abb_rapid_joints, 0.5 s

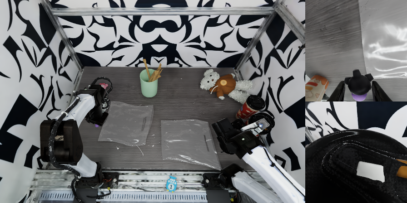R joints 25 47 38 -65 69 79, 187 -390 202, 49 -80 -34, -86 -49 -9, 76. L joints 0 93 65 -63 -11 18, 269 337 74, -5 20 -98, -31 -93 -17, 35. Camera -87 41 854, 54 0 -84, 1 -100 0
T_ROB_R: MoveAbsJ [25.5,47.2,38.3,-64.9,69.4,78.6], vmax, fine, tool0;
T_ROB_R: g_MoveTo 76.1;
T_ROB_L: MoveAbsJ [-0.1,93.5,65.4,-63.4,-10.7,18.2], vmax, fine, tool0;
T_ROB_L: g_MoveTo 35.4;

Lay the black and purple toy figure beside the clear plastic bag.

T_ROB_R: MoveAbsJ [4.4,38.0,29.5,-48.9,67.7,54.9], vmax, fine, tool0;
T_ROB_R: g_MoveTo 76.2;
T_ROB_L: MoveAbsJ [14.5,102.6,75.7,-61.9,-3.6,32.5], vmax, fine, tool0;
T_ROB_L: g_MoveTo 23.6;
